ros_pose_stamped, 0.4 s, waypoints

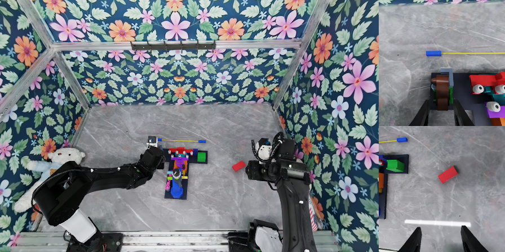R 217 -306 179, 45 18 -87, -1 -98 -21, 50. L 357 98 74, 81 -5 -59, -7 -100 -1, 31. Camera -119 -67 883, 62 1 -78, 0 -100 -1
right_pose: {position: {x: 0.2170, y: -0.3058, z: 0.1791}, orientation: {x: -0.968, y: 0.027, z: -0.230, w: 0.101}}
right_gripper: {position: 0.0499}
left_pose: {position: {x: 0.3573, y: 0.0980, z: 0.0737}, orientation: {x: 0.890, y: -0.034, z: 0.455, w: 0.012}}
left_gripper: {position: 0.0307}

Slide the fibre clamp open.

right_pose: {position: {x: 0.2169, y: -0.3058, z: 0.1789}, orientation: {x: -0.968, y: 0.027, z: -0.230, w: 0.101}}
right_gripper: {position: 0.0501}
left_pose: {position: {x: 0.3583, y: 0.0971, z: 0.0747}, orientation: {x: 0.889, y: -0.036, z: 0.455, w: 0.015}}
left_gripper: {position: 0.0281}
